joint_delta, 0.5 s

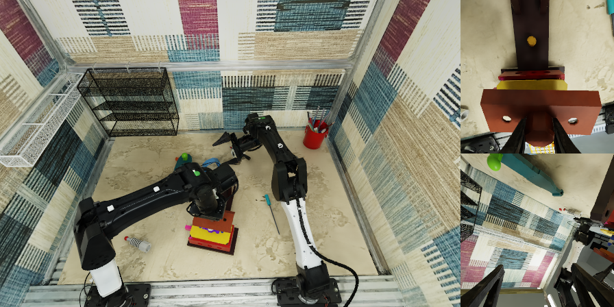R joints 15 147 144 -82 -73 69, 447 -27 183, -22 93 -29, -86 -32 -39, 82. L joints -58 105 98 -76 -1 -43, 201 -5 169, 7 -8 -99, -26 -96 6, 30. Camera -122 -65 881, 63 0 -77, -3 -100 -2

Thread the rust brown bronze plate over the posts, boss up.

R500500504500500500499 L498525480479506490470
